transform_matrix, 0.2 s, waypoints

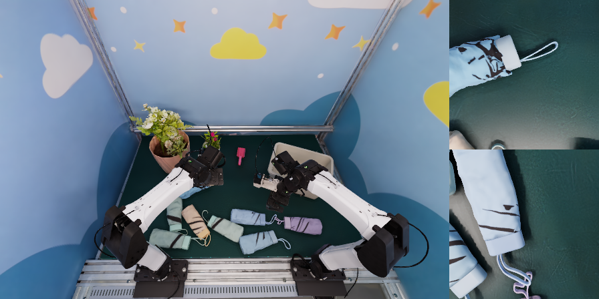R 228 -135 176, 10 26 -96, 91 -40 -2, 87. L 305 133 197, 46 -4 -89, 7 -99 8, 93. Camera -131 66 898, 65 -1 -76, -1 -100 1
right matrix: 0.394 0.914 0.096 0.228 0.876 -0.405 0.263 -0.135 0.279 -0.019 -0.960 0.176; gripper: 0.087
left matrix: 0.888 0.067 0.455 0.305 0.095 -0.995 -0.039 0.133 0.450 0.078 -0.890 0.197; gripper: 0.093

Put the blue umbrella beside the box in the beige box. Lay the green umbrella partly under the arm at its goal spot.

right matrix: 0.138 0.990 0.028 0.197 0.964 -0.140 0.226 -0.084 0.228 -0.004 -0.974 0.133; gripper: 0.088
left matrix: 0.935 0.160 0.316 0.246 0.158 -0.987 0.031 0.248 0.317 0.021 -0.948 0.150
